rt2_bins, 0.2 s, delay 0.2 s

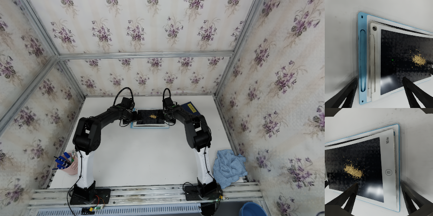R 478 -106 28, 36 27 -89, -6 -95 -31, 90. L 477 101 30, 34 -31 -89, 1 -94 33, 90. Camera -125 -70 894, 63 -3 -77, -3 -100 1

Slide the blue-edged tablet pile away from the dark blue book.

0 114 130 127 128 129 128 0 116 130 128 127 128 128 0
